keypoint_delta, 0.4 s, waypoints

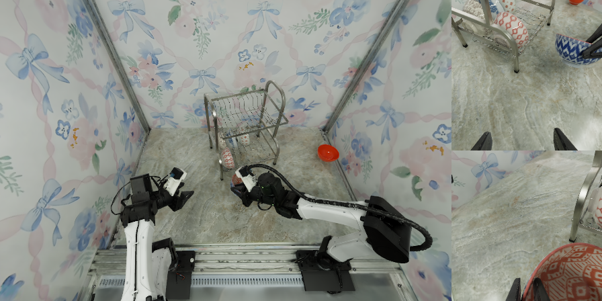R 40 708 365, -78 45 44, 58 24 78, 12. L -151 669 342, 59 53 61, 74 -6 -67, 55. Camera 877, 0 78 63, 100 -1 0

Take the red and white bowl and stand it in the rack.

R520489557494443527477453499 L481516466489476544467466530
